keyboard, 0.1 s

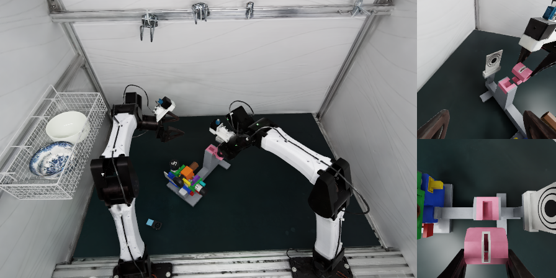R 58 694 523, -42 85 32, 62 2 78, 44. L -124 625 594, 88 40 25, 29 -6 -95, 89. Camera 875, 0 77 64, 100 1 0

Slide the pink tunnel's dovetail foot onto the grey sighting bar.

R> f1 x13 L> x1
